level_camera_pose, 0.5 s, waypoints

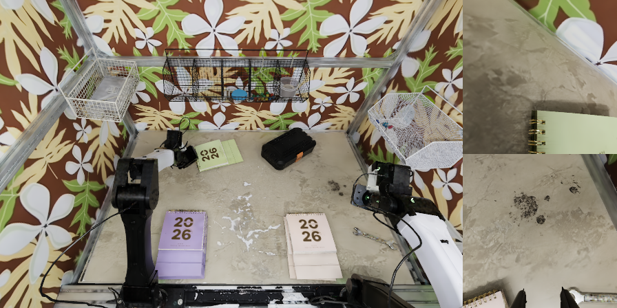R 432 629 322, 20 82 53, 94 0 -35, 29. L -169 776 595, 34 78 53, 81 -53 25, 13. Camera 795, 0 78 63, 100 0 0
R608657331520582553594500465029 L458694399534578553581447525013

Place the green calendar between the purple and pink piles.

R608657331520583553594500465029 L458683396536579549580446527000
